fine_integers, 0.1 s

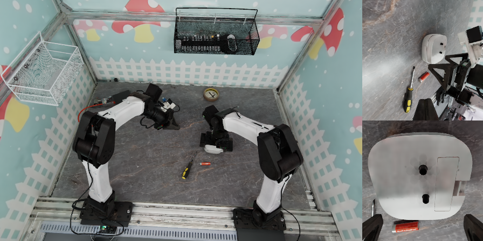R 288 -136 52, -2 -1 -100, -11 -99 1, 94. L 343 44 135, -7 -75 -66, -3 -66 75, 2. Camera -130 19 875, 57 1 -82, 5 -100 2
28841,-13608,5218,31260,-1760,-227,9358,34267,4378,13473,22881,-701,-610,245

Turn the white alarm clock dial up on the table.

29881,-13691,4045,31312,-1641,-149,9377,34256,4377,13483,22867,-703,-613,391
